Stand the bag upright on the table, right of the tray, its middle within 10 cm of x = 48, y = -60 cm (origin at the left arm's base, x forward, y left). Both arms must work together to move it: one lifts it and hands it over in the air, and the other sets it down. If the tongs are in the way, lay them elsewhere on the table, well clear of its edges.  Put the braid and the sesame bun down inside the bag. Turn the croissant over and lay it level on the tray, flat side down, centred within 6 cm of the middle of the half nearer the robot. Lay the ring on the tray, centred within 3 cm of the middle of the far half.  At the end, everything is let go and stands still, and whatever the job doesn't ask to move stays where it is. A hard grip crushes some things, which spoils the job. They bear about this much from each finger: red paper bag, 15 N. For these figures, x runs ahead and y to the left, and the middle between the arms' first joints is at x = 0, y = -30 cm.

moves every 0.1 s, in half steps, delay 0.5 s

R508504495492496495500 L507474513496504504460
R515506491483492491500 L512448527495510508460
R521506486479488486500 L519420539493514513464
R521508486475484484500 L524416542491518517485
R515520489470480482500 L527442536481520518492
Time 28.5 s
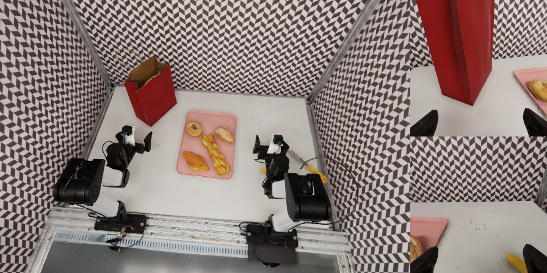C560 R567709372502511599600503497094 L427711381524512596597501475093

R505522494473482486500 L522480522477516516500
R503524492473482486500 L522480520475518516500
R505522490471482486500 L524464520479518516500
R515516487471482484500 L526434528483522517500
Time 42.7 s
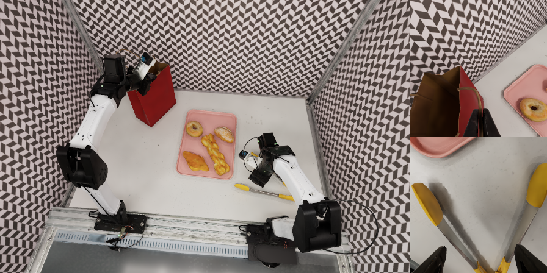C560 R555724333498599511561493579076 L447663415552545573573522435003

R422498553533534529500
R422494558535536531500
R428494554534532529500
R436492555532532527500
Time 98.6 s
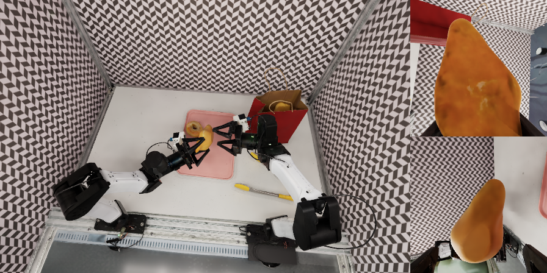C560 R507679353405519523518598492093 L499679347587482545475404510064

R469506509
R455510514
R452510522
R456506526504508500500
R458500529504510500500
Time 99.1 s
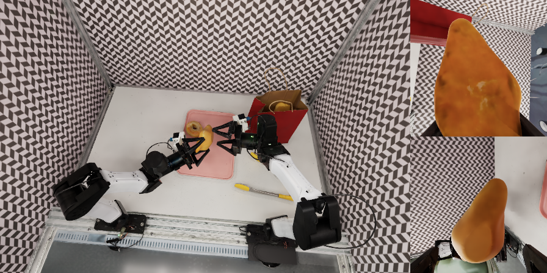C560 R507678353404519522518598493093 L499679347587482545475404510064

R476494526506510500500
R490488525506510500500
R502486522506510500500
R504486520504510502500
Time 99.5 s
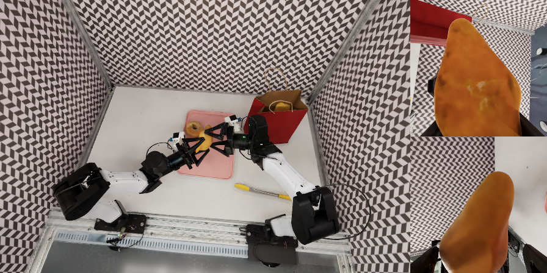C560 R499681352404519518518598492093 L499679347587482545475404510064

R503488516504508502500
R503490516504508500500
R503492512502506500460
R503494508502504500460
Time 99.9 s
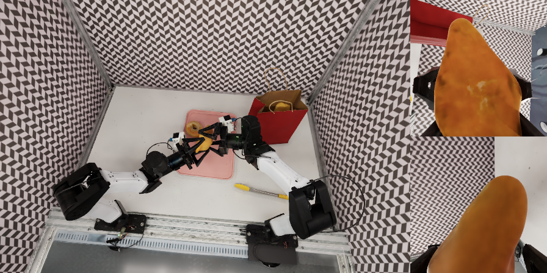C560 R494683354404520519519598492093 L499679347587483545475404511064

R502498504500502500460 L500496500
R502498504500502500461
R500498502500500500461
R500498502500500500461
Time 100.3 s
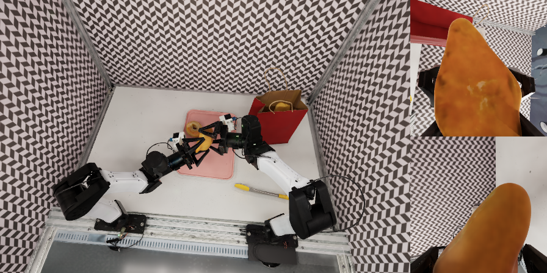C560 R495682355404519521518598493084 L499679347587483545476404511064

L500496500500502500529
L500496500500500500530
L500496500500500500525
L502496498
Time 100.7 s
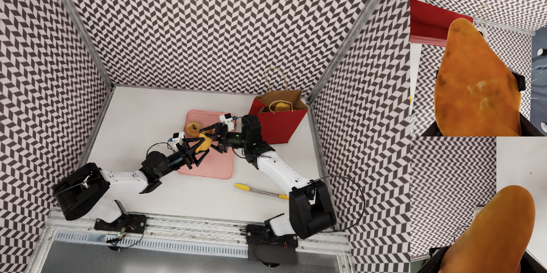C560 R494681355404519521518598494070 L499679347587483546476404511064

R500506498
R500506498
R500506498 L475502488
R500504496 L450508474
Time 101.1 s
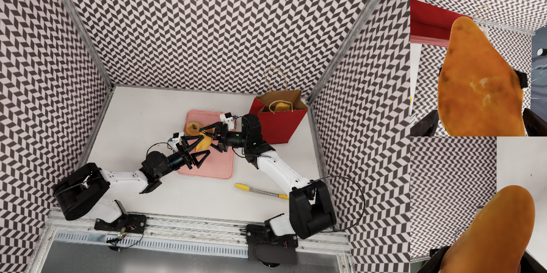C560 R494681356404519522518598494070 L499679347587483546476404511091

R502514498495502490490 L427522470505506508500
R504524500491502483490 L418536479509508515500
R506540503486506471490 L440544499514512523500
R506552505483508461490 L464550505517518531500
R508568503478508454490 L485554509517524535500
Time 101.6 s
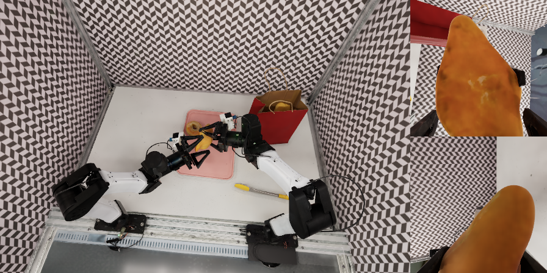C560 R494681356404519523518598494070 L498679346587482545475404510092

R508578499474508448490 L489554513517526537500
R512584495472508446490 L493550515517526535500
R515584493472508446490 L493544517519526535500
R517584491471508444490 L491544515521524534500
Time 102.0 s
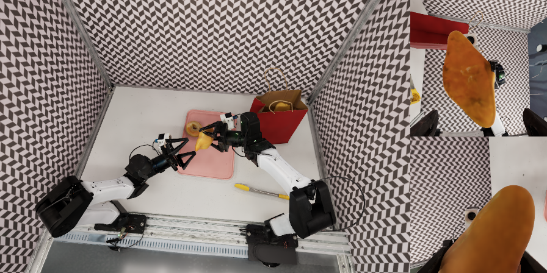C560 R495683357406527523525596489070 L485680346588483545479402503092

R519584492473508444490 L489546517519524535500
R521582490473508444490 L488548519519524535500
R523582490473508444490 L486550521517522535500
R525582490471508444490 L484552519517522535500
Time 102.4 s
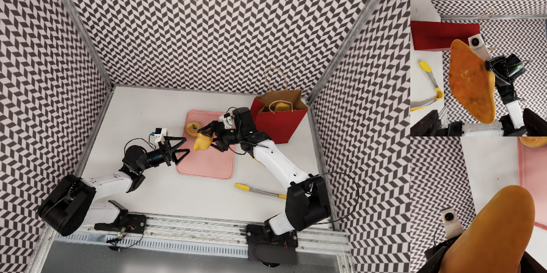C560 R495690359416548523544587477070 L481686350593493537495400495092

R525582490471508444490 L483552517517522533500
R527584486471508444490 L482554520515522533500
R529584484471508444490 L480556520515522533500
R529584484471510444490 L478554520515522533500
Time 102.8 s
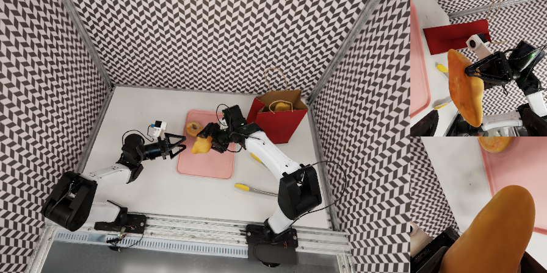C560 R496701360431570519562571465070 L479689355595504530509402482092

R531584483469512444490 L477554516515522533500
R531584483469512444490 L477556514515520533500
R535584481469512442490 L477558512513520533500
R534586479472510448490 L475558512513520533500
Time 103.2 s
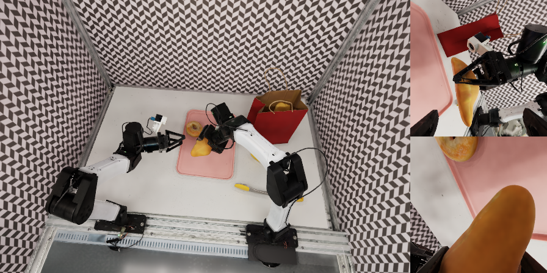C560 R497711362450586512575549456070 L476693360596515524522407470092

R534588475474510452490 L473556514513520533500
R534580473481508463490 L471554516513518533500
R528568474486506473490 L471556518513516533500
R524540476491504483490 L469556519513516533500
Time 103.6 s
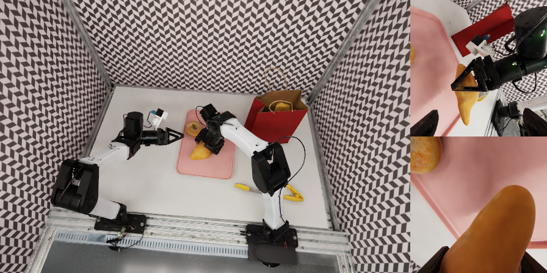C560 R497723363471596503582526449070 L473698366594528519534417456092

R522526476493502487490 L469556519513516533500
R520520476493500489490 L467554519513514535500
R518518476491500489490 L467554519513514535500
R518516476491500489490 L467554519513514535500
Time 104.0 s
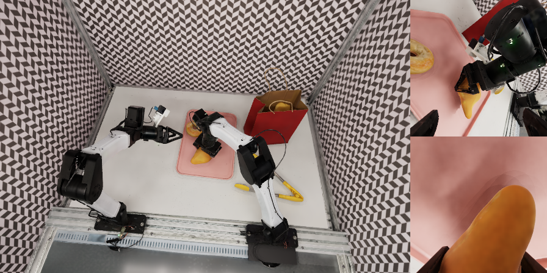C560 R498736364488599495583507444070 L470702370591539515541428444092

R518514476491500489490 L466554521511514535500
R514514479493500491524 L468554523511514533500
R512512481493500491524 L468552523511514533500
R509510485493500493522 L478552524511512533500
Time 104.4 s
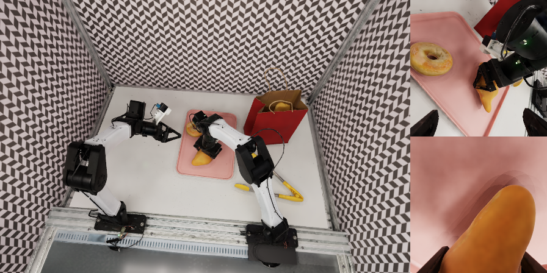C560 R499738363490599494582505443070 L467707375585551515546442433092

R505504492 L486552523511512533500
R504478498 L504550526511512533500
R500448502 L516550527511512531500
R504420500508498503500 L532548527508512529500
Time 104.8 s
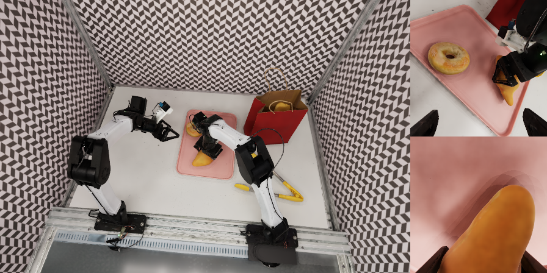C560 R500739362492599494582503443081 L464712380577562515549458424092

R506402498515496507500 L538548529508510529500
R507410493515496507500 L526540524506506524500
R515412485525490512500 L534538527508506523500
R522426476533484515500 L543540531508506523500
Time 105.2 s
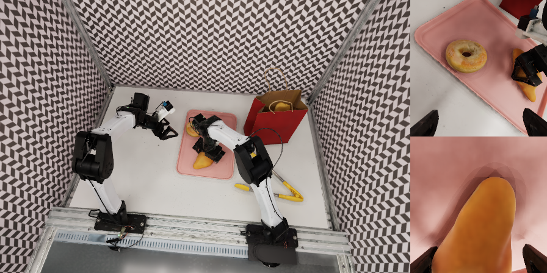C560 R502740360496599490582498443093 L462717386568571519550474417092

R528438470542480519500 L553542538510506523500
R519434484552476524500 L555544536510506525500
R508434499558476527500 L534538521504502520500
R502438506558476527500 L509530511499498514500
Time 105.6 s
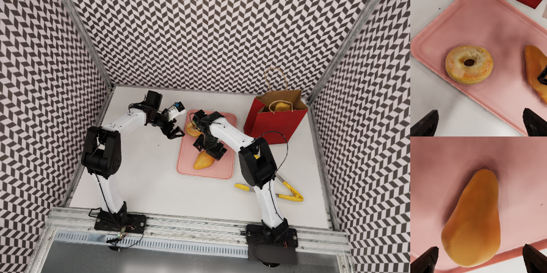C560 R503731359495600493583500444093 L470721390561577520546486412092

R495448516548480524500 L494526502497496508500
R491450519544482521500 L486524501495496506500
R490454521540484519500 L488524499492496505500
R495458514536484517500 L490524499492498505500
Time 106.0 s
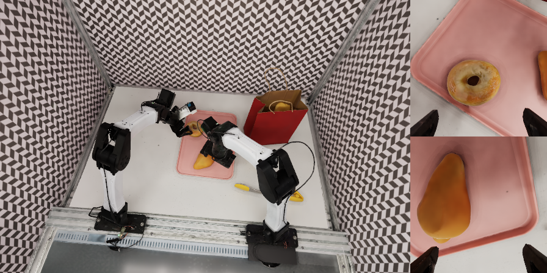C560 R511725349491600504586510450093 L479724396554581523542498409092

R495456512534486517500 L492522499492498503500
R491456517531488516500 L492518497494498502500
R491458517529490514500 L496508496
R493460517529490514500
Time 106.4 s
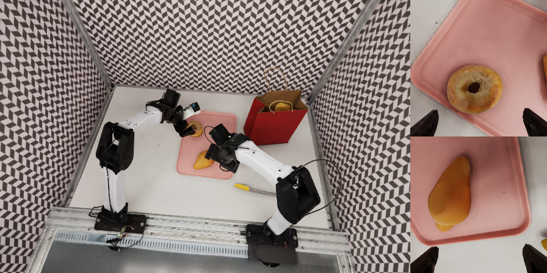C560 R513721346483597519588523459093 L481724396552582525542501409092

R495460514529490514500
R493460515527490514500
R490460519523492512500
R488464523519494510500
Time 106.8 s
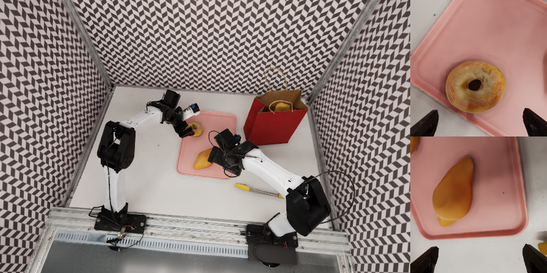C560 R515719344478594526589530466093 L480727397550583523542499409092

R488470523517494509500
R488470521517496509500
R488470521517496509500
R488470521517496509500
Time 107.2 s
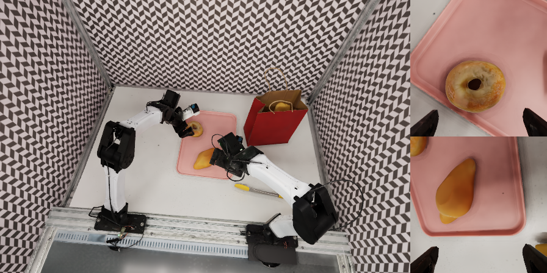C560 R516718343475591532589534471093 L479727396550583523543499410092

R490474519515496509500
R493480513511498507500
R497490508504498504500
hold
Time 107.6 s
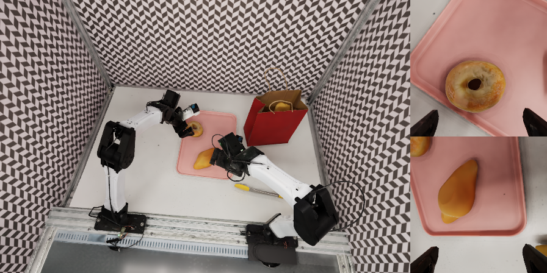C560 R516717343474591533589535472093 L479727396550583523543499410092

hold
hold
L505518508500506500500
L507536515500512500500
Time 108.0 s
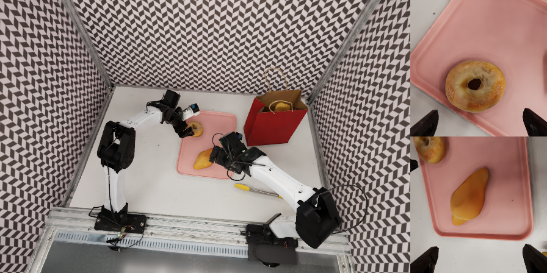C560 R514714345471587538588540476093 L479727396550583523543499410092

L514556521498516500500
L520568524500516498500
L524564520500512496500
L528552518504510496500
L526526518505508494500
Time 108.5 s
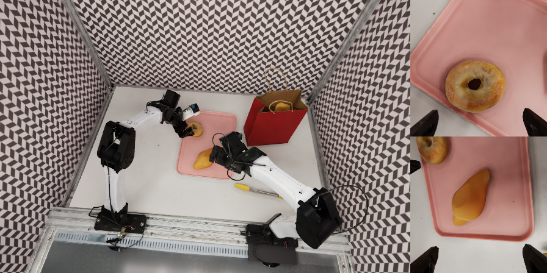C560 R514713346470587539589540477093 L479728397550584523542499409092

L521512514505506494500
L515508509504504496500
L513506507502504496500
L512506505
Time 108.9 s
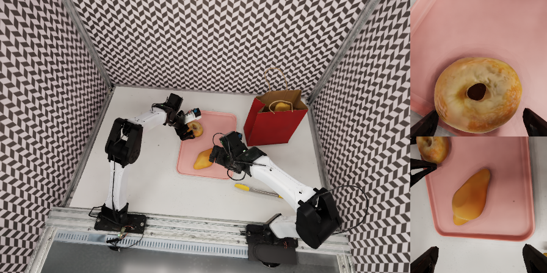C560 R514713345470587538588541477093 L481739398549585518538497407092

L512506505
L510504503502504498460
L506502502502504498460
L504502500500502500460
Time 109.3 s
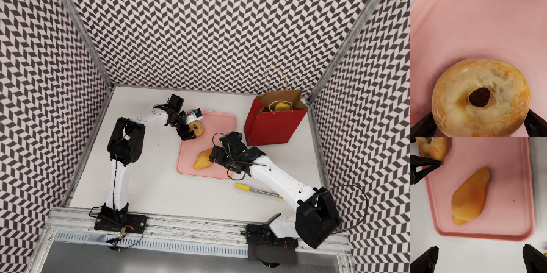C560 R514714345470587538588541477093 L482741400550584519537498407092

L502500500500502500460
L502500500500500500460
L510476501
L520454504
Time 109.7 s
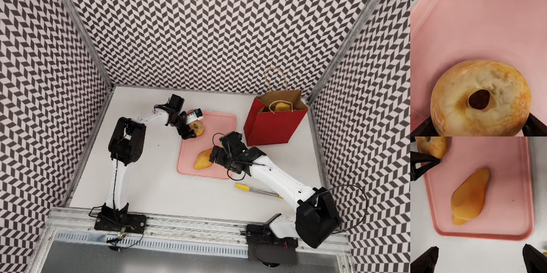C560 R514714345470588538589540477093 L483741401552584519536498407083

L545452512
L565464515
L561490507494498502490
L550514500491496507490
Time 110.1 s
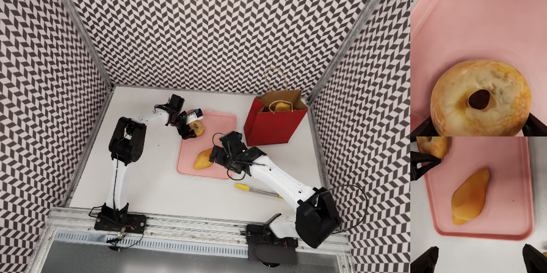C560 R514714345470588538588540477093 L483741401552583519536499407083

L534522499489492509490
L529518506493492509490
L521512510495490506490
L513508507497492506490
